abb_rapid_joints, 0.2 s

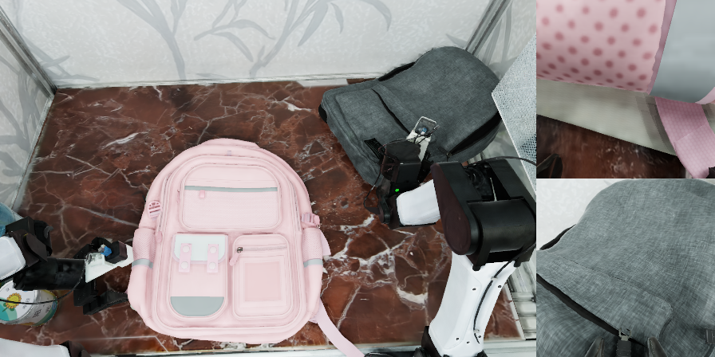R joints 3 119 44 57 35 11, 470 -374 67, 80 -53 -28, -55 -83 0, 31. L joints 26 91 34 -43 38 102, 200 283 21, 14 -62 -77, -96 -26 4, 88. Camera -7 -26 789, 48 0 -87, -4 -100 -2
T_ROB_R: MoveAbsJ [3.2,119.2,44.0,56.5,34.5,11.4], vmax, fine, tool0;
T_ROB_R: g_MoveTo 31.1;
T_ROB_L: MoveAbsJ [25.6,91.1,34.2,-42.6,37.9,102.1], vmax, fine, tool0;
T_ROB_L: g_MoveTo 88.0;

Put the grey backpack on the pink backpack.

T_ROB_R: MoveAbsJ [2.7,120.6,44.1,57.5,32.8,10.1], vmax, fine, tool0;
T_ROB_R: g_MoveTo 30.9;
T_ROB_L: MoveAbsJ [21.7,89.4,32.7,-37.2,39.7,96.1], vmax, fine, tool0;
T_ROB_L: g_MoveTo 88.2;
